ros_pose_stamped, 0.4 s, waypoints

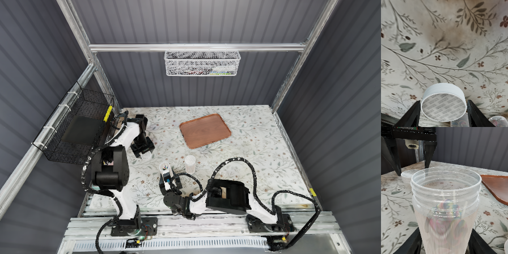R 226 170 60, 94 33 -11, 34 -94 6, 55. L 329 290 89, -3 -1 -100, 58 -81 -1, 55. Camera -123 55 876, 63 -1 -78, -2 -100 0
right_pose: {position: {x: 0.2259, y: 0.1698, z: 0.0605}, orientation: {x: -0.731, y: -0.146, z: -0.660, w: 0.094}}
right_gripper: {position: 0.0545}
left_pose: {position: {x: 0.3285, y: 0.2903, z: 0.0889}, orientation: {x: -0.952, y: -0.304, z: 0.016, w: 0.002}}
left_gripper: {position: 0.0555}

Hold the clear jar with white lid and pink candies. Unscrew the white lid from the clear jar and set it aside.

right_pose: {position: {x: 0.2753, y: 0.1554, z: 0.1829}, orientation: {x: -0.792, y: -0.162, z: -0.588, w: 0.030}}
right_gripper: {position: 0.0399}
left_pose: {position: {x: 0.3509, y: 0.3054, z: 0.0209}, orientation: {x: -0.982, y: -0.188, z: 0.004, w: 0.003}}
left_gripper: {position: 0.0436}
